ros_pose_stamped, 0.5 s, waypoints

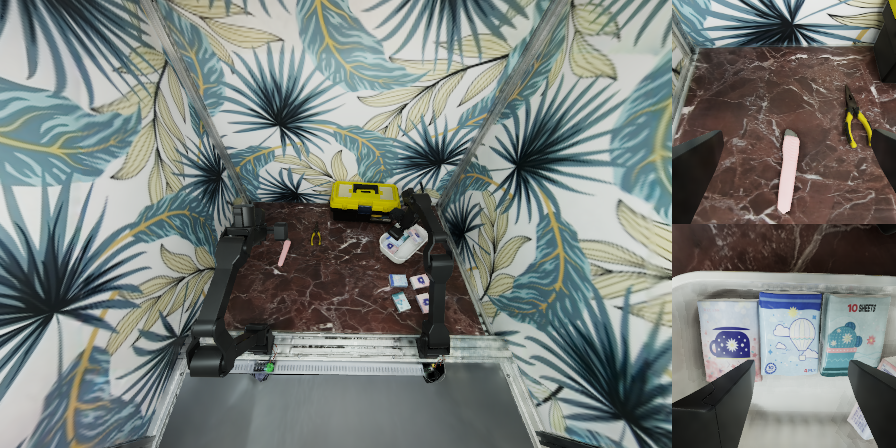R 474 -270 95, 7 6 -100, 69 -72 1, 55. L 354 302 285, 76 -2 -64, -1 -100 2, 86. Camera -95 40 891, 61 0 -79, 2 -100 1
right_pose: {position: {x: 0.4744, y: -0.2702, z: 0.0954}, orientation: {x: -0.927, y: -0.371, z: -0.044, w: 0.013}}
right_gripper: {position: 0.0549}
left_pose: {position: {x: 0.3542, y: 0.3018, z: 0.2853}, orientation: {x: 0.907, y: 0.000, z: 0.422, w: 0.010}}
left_gripper: {position: 0.0860}

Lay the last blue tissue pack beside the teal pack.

right_pose: {position: {x: 0.4742, y: -0.2664, z: 0.0348}, orientation: {x: -0.929, y: -0.369, z: -0.026, w: 0.015}}
right_gripper: {position: 0.0552}
left_pose: {position: {x: 0.3542, y: 0.3016, z: 0.2854}, orientation: {x: 0.906, y: 0.000, z: 0.422, w: 0.011}}
